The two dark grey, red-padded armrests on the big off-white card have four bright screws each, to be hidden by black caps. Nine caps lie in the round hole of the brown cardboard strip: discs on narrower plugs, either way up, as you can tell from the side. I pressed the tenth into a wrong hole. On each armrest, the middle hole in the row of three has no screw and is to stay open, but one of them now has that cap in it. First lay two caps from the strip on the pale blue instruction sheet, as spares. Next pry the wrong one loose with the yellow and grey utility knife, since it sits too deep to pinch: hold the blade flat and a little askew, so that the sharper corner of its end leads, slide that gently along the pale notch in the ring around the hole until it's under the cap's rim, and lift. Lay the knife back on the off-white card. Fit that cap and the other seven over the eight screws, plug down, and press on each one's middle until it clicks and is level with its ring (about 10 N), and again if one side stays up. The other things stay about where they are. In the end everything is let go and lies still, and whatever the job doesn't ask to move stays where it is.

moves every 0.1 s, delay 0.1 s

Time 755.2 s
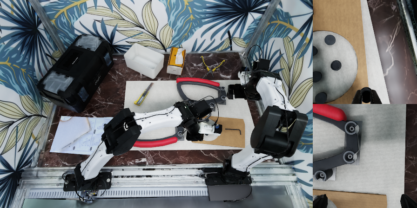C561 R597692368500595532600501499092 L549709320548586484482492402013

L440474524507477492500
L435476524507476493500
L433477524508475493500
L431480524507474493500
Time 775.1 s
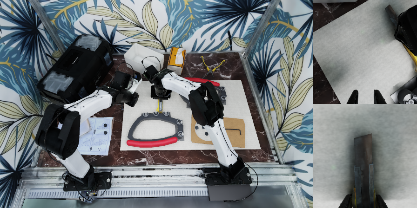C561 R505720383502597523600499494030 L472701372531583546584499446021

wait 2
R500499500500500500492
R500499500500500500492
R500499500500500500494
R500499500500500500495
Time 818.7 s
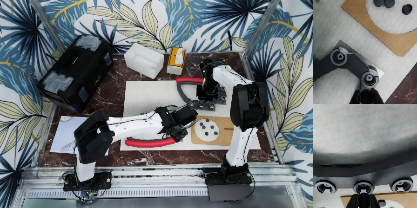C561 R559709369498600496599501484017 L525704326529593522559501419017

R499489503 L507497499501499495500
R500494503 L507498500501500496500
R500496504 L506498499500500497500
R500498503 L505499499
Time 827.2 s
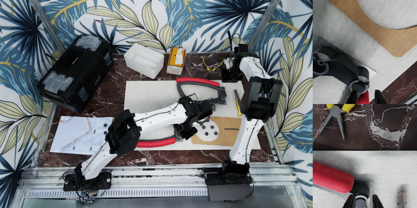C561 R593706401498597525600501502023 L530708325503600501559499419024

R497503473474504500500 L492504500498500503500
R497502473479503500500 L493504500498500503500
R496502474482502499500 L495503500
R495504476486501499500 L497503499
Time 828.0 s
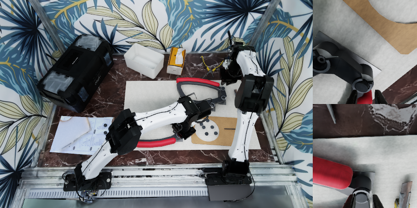C561 R592709398499600504600501498023 L527709325499600499560499420024

R498501487494501500500
R498501487494501500500
R498501487494501500500
R498501488494500500500
R498501490495500500500
R498500494497500500500
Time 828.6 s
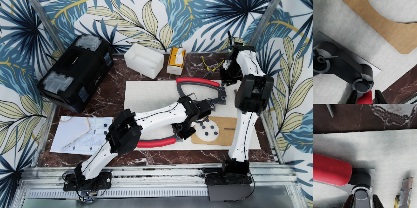C561 R592709396499600500600501498023 L527709325499600499559499419024

R499500498
hold
hold
hold
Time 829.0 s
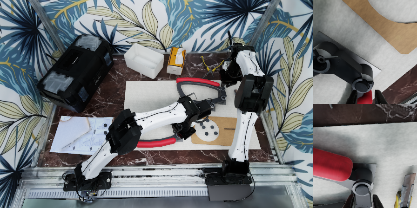C561 R592709394499600498600501498023 L527709325499600499559499419024

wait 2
R500499502
R500499502
R500499502
R500499502
R500499502501500500477
R500499502501500500477
R500499502501500500492
R500499502
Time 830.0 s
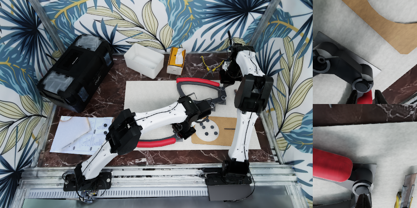C561 R592709394499600498600501498000 L527709325499600499559499419024

R500499502
R500499502
R499502501
R498505501
R498507500
R498509498
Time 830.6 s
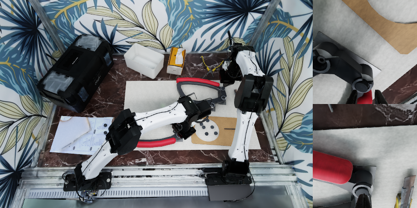C561 R592709395499600500600501498000 L527709325499600499559499419024

R498513495497500500500
R499514493496500500500
R498526487492500501500
R497538481488500502500
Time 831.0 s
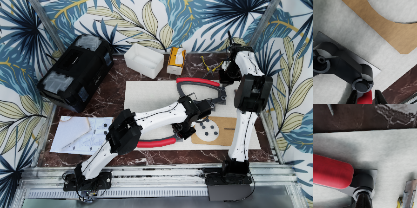C561 R591711396499600500600501498000 L527709325499600499559499419024

R496550473484500502500
R495560466480500503500
R495560466480500503500
R495559466480500503500
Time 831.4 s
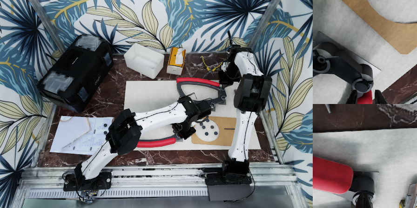C561 R591712395499600499600501498000 L527709325499600499559499419024

R497531480489500501500
R499503494498500500500
R500496495
R500489496499500500500
R499482496
R499478495
R499477494
R499478492
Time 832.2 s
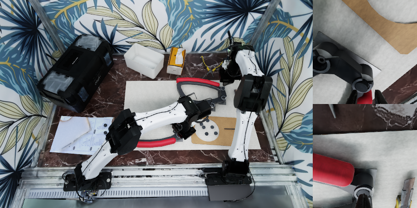C561 R591708397500600501600500498000 L527709325499600499559499419024

R499485491
R499493490496500500500
R499498490496500500500
R499499492497500500500
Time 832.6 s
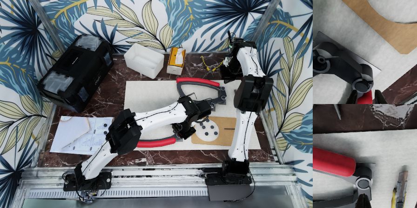C561 R591704397500600501600500498000 L527709325499600499559499419024

R499499493
R499499493
R499499494
R499499495
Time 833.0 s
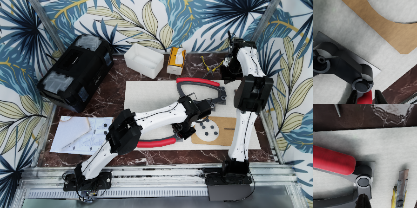C561 R591704396500600500600500498000 L527709325499600499559499419024

R500499496
R500499497
R500499498
R500497499
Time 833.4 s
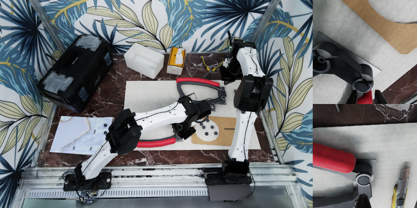C561 R591704395500600498600500498000 L527709325499600499559499419024

R500496501
R500495502
R500495502
R501495502
R500495502
R500495502 L500500500500499500477
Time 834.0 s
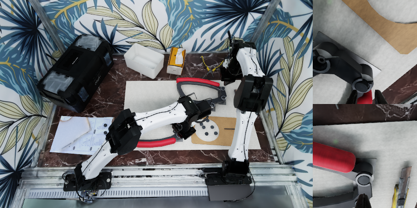C561 R591705394500600497600500498000 L527709325499600499559499419024

R500496502 L500500500500500500477
R500496502 L500500500500500500493
R500497501
hold
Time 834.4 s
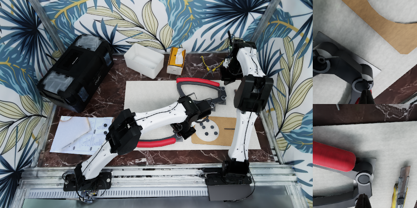C561 R591704394500600498600500498000 L527709325499600499559499419000

hold
L500502501
L499504502
L499506502
L500508501
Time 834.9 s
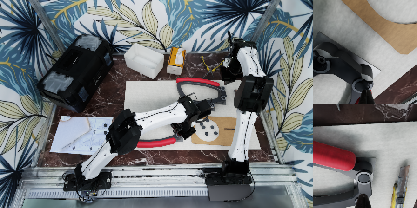C561 R591703394500600498600500498000 L528709325500600499559499419000

L497512500
L495515499499500503500
L489527496497500507500
L485536494496500510500
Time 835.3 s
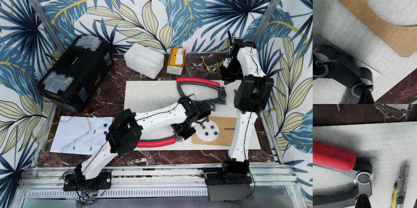C561 R591703394500600498600500498000 L528711325500600499559499419000

L478550490494500514500
L470561488492500518500
L471558488492500518500
L471558488492500517500
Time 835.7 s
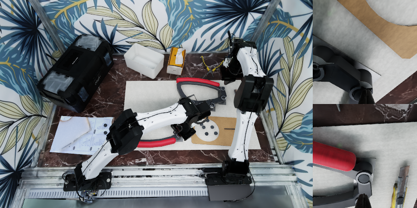C561 R591703395500600498600500498000 L528712325500600498559499419000

L484530494496500509500
L496502500500500501500
L497495501
L498489501501500500500
L498483501
L497480500
L501477501501500499500
L504477502503500498500
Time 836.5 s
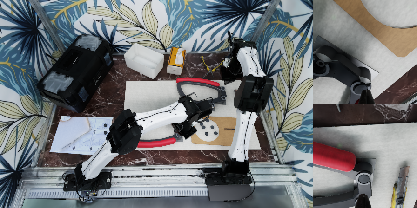C561 R591703395500600498600500498000 L529708325502600499559498419000

L524481508508501491514
L542484514512501484507
L562490520519501474521
L575496523524502468515
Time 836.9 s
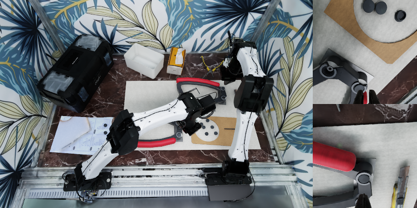C561 R591703395500600498600500498000 L537702329512599506559497419012

L577508525524502467511
L578507528524501466500
L571507529520500470500
L561515526517500477500
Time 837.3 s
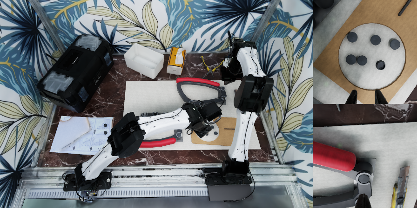C561 R591703395500600498600500498000 L555707333538590523556498417024

L543523518512500485500
L530522511508500491500
L520508507506500493500
L514499506506500494500
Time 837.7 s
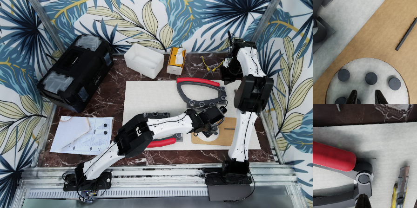C561 R591703395500600498600500498000 L566714338549582530555498417024

L511496505505500495500
L509498504504500496500
L507500503504500498500
L506501502503500498500
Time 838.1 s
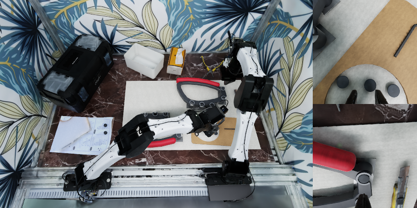C561 R591703395500600498600500498000 L568713339551580532555498417024

L505502502
L503503501
L501504501
L500503500
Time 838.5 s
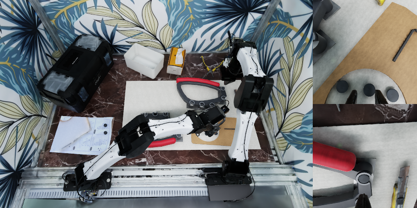C561 R591703395500600498600500498000 L569713340553578534555499417024

L500502500
hold
hold
hold
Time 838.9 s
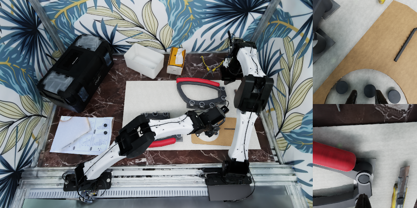C561 R591703395500600498600500498000 L569714340552578534555499417024

hold
hold
hold
hold
hold
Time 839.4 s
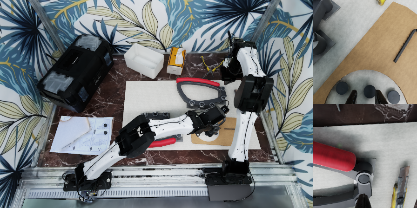C561 R591703395500600498600500498000 L570713340553578534555499417024

hold
L501504498
L503507496
L504511496
L503513496
L502512498
L502509501
